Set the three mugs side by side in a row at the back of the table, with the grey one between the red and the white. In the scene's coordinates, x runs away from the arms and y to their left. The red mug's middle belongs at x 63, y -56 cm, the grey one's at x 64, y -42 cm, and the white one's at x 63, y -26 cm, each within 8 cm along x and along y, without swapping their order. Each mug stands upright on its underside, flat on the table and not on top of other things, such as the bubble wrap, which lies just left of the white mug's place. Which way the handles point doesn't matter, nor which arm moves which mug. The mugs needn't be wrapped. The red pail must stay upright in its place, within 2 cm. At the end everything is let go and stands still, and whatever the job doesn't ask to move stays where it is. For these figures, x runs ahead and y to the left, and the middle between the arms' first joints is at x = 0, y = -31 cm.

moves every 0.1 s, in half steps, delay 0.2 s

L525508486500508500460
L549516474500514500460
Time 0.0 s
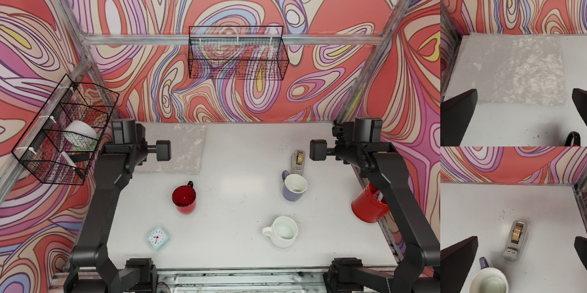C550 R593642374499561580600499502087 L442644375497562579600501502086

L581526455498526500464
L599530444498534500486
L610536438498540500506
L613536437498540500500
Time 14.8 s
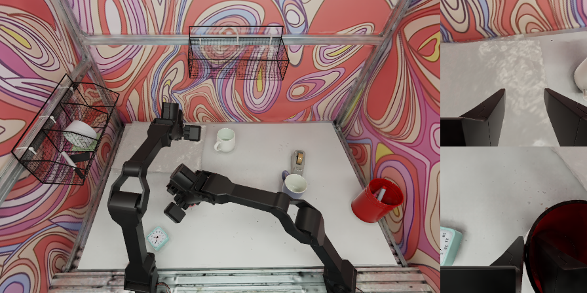C550 R465687349447578534553499585006 L464673419510569572599499487035

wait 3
R525488521500506500495
R550478541500512500495
R582484567500520500495
R602498581500524500495
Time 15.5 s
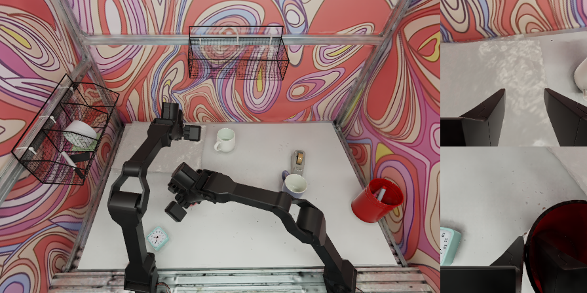C550 R468685351447578535554499584006 L464673419510569572599499487035

R608510588500528500495
R608512590500528500495
R604508589500528500495
R604506589500528500495
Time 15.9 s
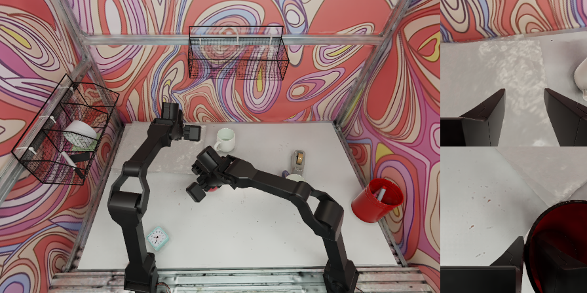C550 R487684368454578543568499573006 L464673419510569572599499487035

R604502591500530500495
R601498593500530500495
R601496595500528500495
R601494595500528500495
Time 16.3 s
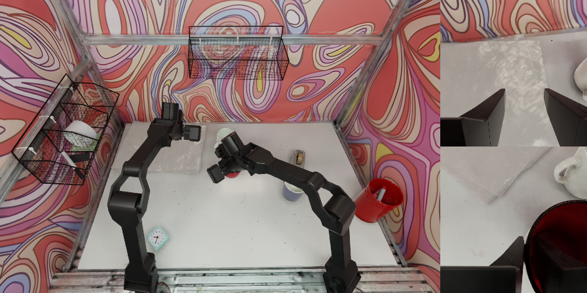C550 R508685386464577552581499558006 L464673419510569572599499487035

R601494593500528500495
R602494591500528500495
R604496589500526500495
R606496588500526500495
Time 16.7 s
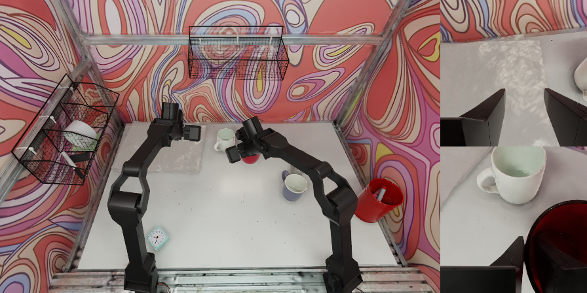C550 R528684406475577558591499541006 L464673419510569572599499487035

R611500583500526500495
R614502577500526500495
R612510568500524500495
R609516564500522500495
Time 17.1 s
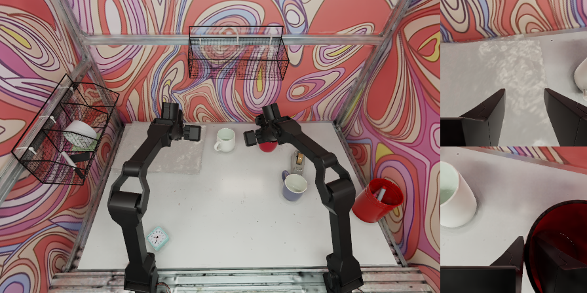C550 R550684423486577562597499523006 L464673419510569572599499487035

R589530550498518500495
R570538543500514500495
R540542527500508500495
R523538518
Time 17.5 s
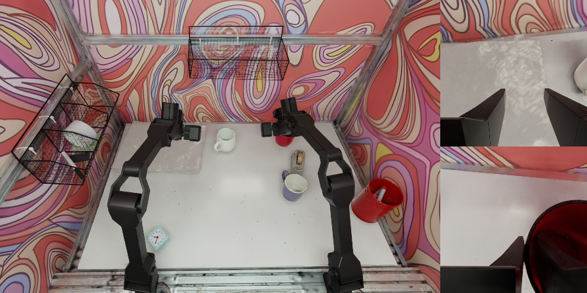C550 R570689435495578563600499509006 L464673419510569572599499487035

R509530508
R503524505
R500512502
R500506500
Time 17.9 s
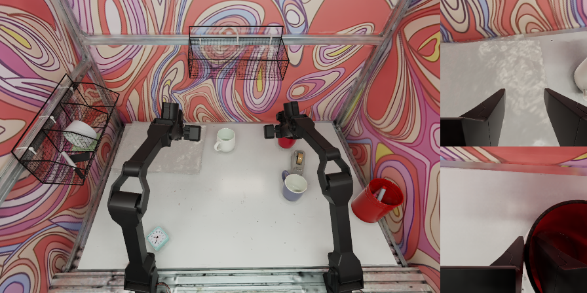C550 R574696438497578563600499507006 L464673419510569572599499487035

R500504500
R500504500
R500506498
R500504498
R500506498
hold
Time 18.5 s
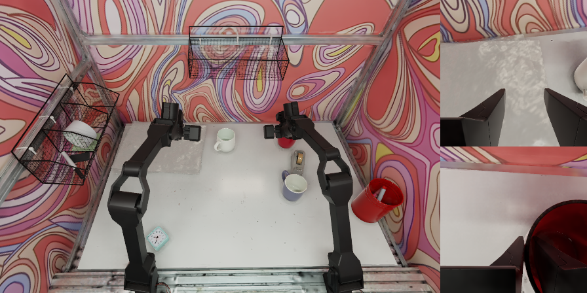C550 R574696438496577564600499507006 L464673419510569572599499487035

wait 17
R500498500500502500530
R500498500500502500530
R500496502500500500524
R498492502
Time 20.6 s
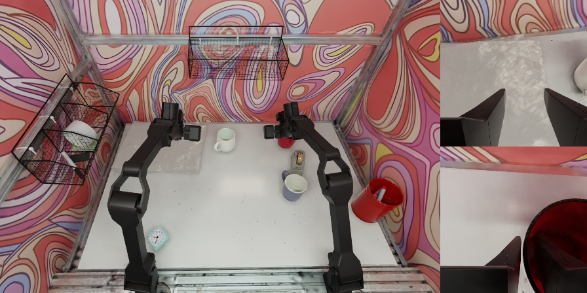C550 R574696438497578563600499507021 L464673419510569572599499487035

R500472490
R498454475
R500434441
R496424416
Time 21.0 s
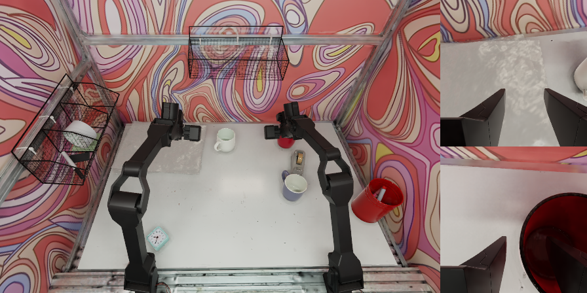C550 R574695437497578562600499506035 L464673419510569572599499487035

R493444389
R493464377504498501500
R492486371
R490488370506496501500
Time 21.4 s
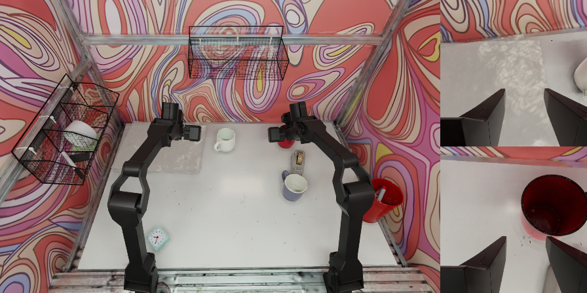C550 R574683418497578563600499507035 L464673419510569572599499487035

R489496368504496501500
R488498370504494501500
R488500370504492501500
R488502370504492501500
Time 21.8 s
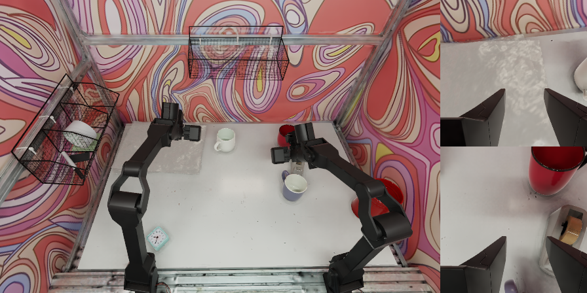C550 R572681392494577564599499510035 L464673419510569572599499487035

R491502379504492501500
R491500389504490501500
R493500413502490500500
R495498434502492500500
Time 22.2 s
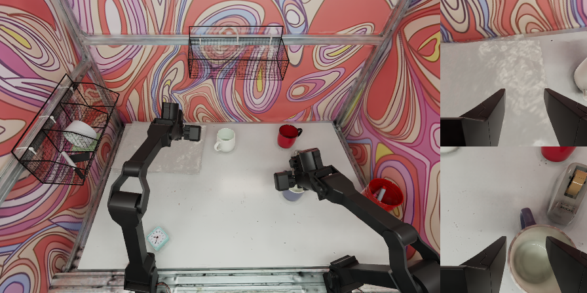C550 R571682366490575565599499516035 L464673419510569572599499487035

R498496467
R499496492
R500494502
R500496502
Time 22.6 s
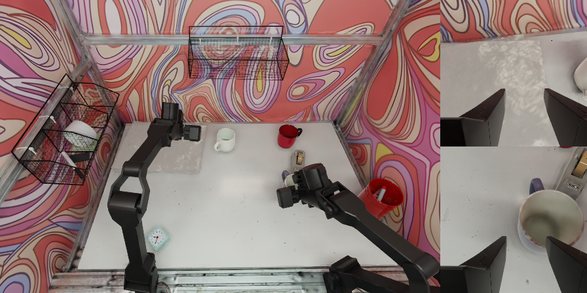C550 R570682355488575565598498521035 L464673419510569572599499487035

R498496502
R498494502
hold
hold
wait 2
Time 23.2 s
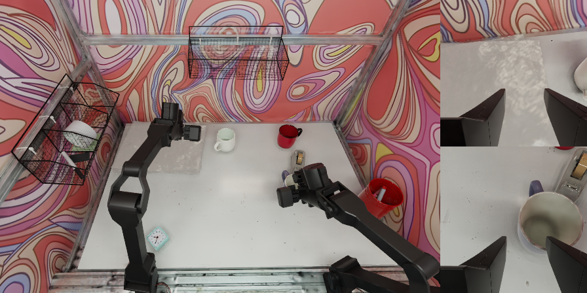C550 R570682355487575565598499521035 L464673419510569572599499487035

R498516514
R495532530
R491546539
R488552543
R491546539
